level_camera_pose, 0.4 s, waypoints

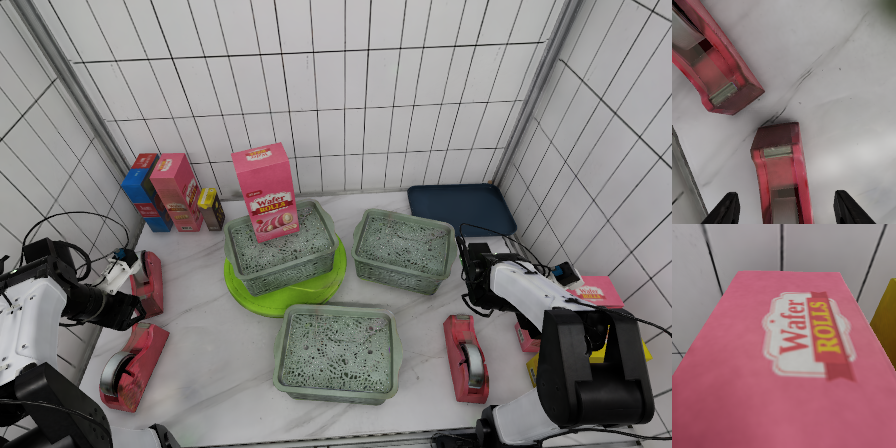R 442 655 342, 96 29 -2, -1 -2 -100, 85. L -451 666 344, 7 94 32, 97 1 -26, 57. Camera 818, -2 75 66, 100 2 0
R610664336596529498499498400085 L387666336507594532597501474057

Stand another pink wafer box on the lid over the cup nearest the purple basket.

R610664336596529498499498400086 L385670331505597524598499483056
